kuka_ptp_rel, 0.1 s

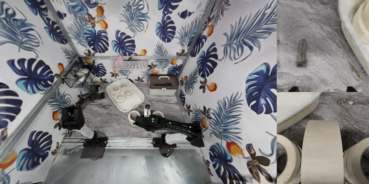R joints 75 63 56 -69 43 68, 166 -142 190, 70 0 -72, 1 -100 1, 36. L joints 2 94 65 -24 -4 -4, 425 335 124, 60 11 -79, 14 -99 -2, 53. Camera -152 -79 891, 64 1 -77, 1 -100 0

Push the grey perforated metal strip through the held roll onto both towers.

R: GRIP(0.0)
L: PTP_REL {A1 1.44, A2 -0.77, A3 -1.44, A4 0.83, A5 0.81, A6 0.81}
L: GRIP(53.9)
